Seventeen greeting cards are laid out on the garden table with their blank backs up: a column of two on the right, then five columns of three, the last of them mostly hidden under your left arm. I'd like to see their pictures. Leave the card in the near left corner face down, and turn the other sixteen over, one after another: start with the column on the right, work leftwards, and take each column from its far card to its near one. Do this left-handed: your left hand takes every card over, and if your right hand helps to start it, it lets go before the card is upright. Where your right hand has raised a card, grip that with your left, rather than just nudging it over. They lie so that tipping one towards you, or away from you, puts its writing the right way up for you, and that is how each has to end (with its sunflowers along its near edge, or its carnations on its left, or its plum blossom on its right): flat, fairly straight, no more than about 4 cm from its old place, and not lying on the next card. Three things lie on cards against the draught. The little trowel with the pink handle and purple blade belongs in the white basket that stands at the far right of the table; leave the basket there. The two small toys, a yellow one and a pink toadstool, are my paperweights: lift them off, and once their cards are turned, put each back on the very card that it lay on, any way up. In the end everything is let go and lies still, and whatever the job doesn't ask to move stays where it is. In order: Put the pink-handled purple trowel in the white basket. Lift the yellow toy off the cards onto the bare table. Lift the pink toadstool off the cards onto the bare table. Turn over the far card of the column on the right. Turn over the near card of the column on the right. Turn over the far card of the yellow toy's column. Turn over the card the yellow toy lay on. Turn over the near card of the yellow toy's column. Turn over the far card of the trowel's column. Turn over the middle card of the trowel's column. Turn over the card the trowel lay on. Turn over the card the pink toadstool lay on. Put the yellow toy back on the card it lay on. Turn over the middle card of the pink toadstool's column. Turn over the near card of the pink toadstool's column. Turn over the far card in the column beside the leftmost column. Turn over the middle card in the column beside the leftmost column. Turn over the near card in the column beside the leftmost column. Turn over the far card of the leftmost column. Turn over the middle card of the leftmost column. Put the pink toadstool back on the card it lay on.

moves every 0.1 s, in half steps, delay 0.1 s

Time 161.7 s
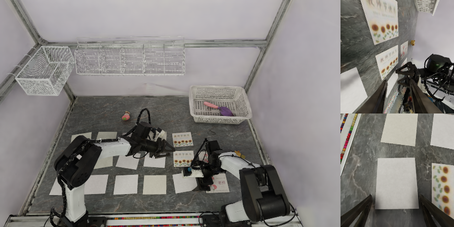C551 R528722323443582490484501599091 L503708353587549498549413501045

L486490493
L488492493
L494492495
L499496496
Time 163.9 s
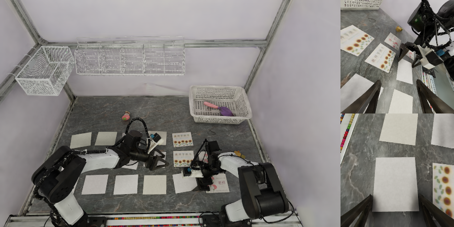C551 R527723324443581490484500599091 L496703340590543500522455413071

R502506499 L504482481605536494500
R502506499499500498494 L505482479605536494500
R502506499499498498494 L505484479605534494500
R503496501 L504484478605534494500
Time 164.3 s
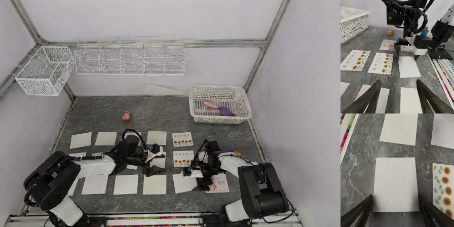C551 R527723324442581490484500599089 L495701335591541502505493400071

R504488499 L504486478603532495500
R500462500499502503500 L504484478605532494500
R497438499498504508500 L504486478605530494500
R484416501499508523500 L504486478603530495500
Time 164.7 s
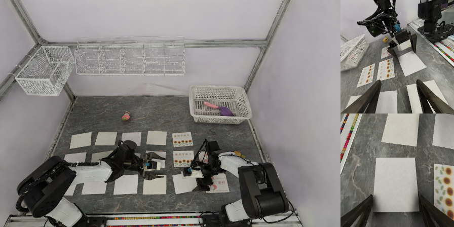C551 R527721323442581489483501599088 L494700329593537504486544411071

R473404499497512538500 L507486478603528495500
R470420491492512542500 L507486478603528495500
R470432491491510540500 L506488477603526495500
R477452494493506529500 L507490478600524495500
